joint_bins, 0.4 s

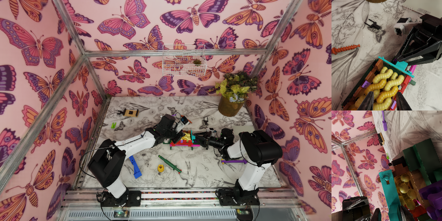R joints 9 106 23 63 -54 91, 319 -117 82, 43 88 -19, -36 -2 -93, 23. L joints -41 95 60 -6 15 11, 313 -27 140, 38 -67 -63, -86 -50 1, 32. Camera -120 61 885, 63 1 -78, -1 -100 -2

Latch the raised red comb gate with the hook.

127 133 127 133 127 128 63 128 128 128 128 128 128 83
